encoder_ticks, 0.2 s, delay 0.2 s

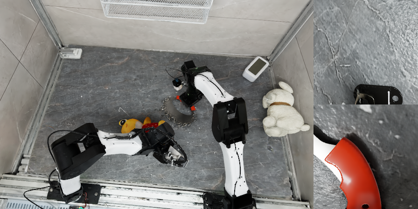R joints 21 138 114 -66 0 -24, 435 -144 13, -1 -1 -100, 70 -71 0, 29. L joints -57 109 55 -2 20 62, 185 -87 20, -1 -62 -78, -82 45 -34, 2. Camera -47 -12 924, 46 2 -89, 8 -100 1
2288,3621,3345,1294,2053,1775,29,1400,3287,2675,2021,2273,2757,2

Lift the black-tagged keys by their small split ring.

2288,3621,3345,1294,2053,1775,10,1401,3279,2675,2015,2273,2757,0
